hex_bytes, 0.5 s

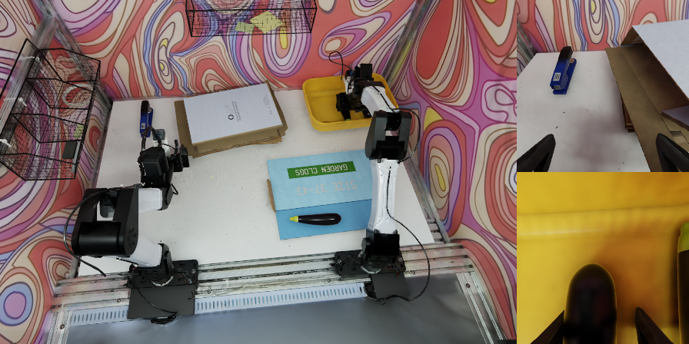R 350 898 831, -5 85 52, 100 1 9, 57. L -299 807 553, -13 38 91, 99 5 12, 90. Camera 918, 0 87 50, 100 0 0

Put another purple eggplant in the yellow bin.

8247E973585A7CD79B5AD800800800800800800000
